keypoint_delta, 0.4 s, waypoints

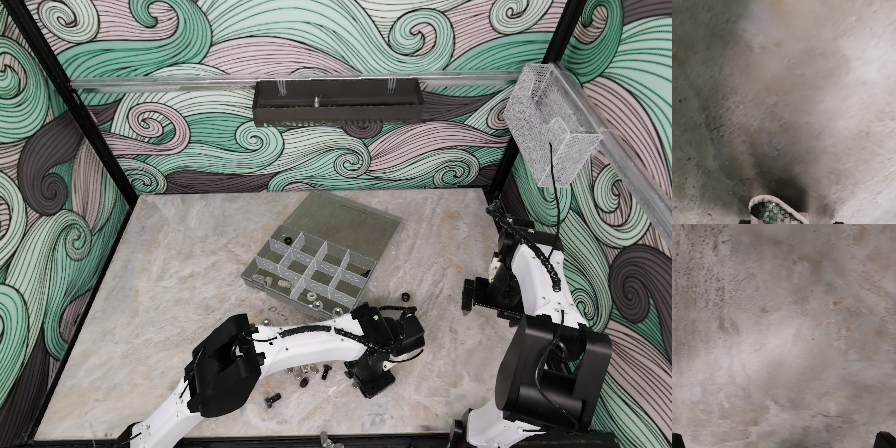R 314 763 384, -1 100 -1, 96 0 -29, 93. L 52 863 284, 0 100 0, 52 0 -85, 41. Camera 881, -1 76 65, 100 2 0

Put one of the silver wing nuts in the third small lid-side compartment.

R499500501500500499500500499 L499503499476501535518501465
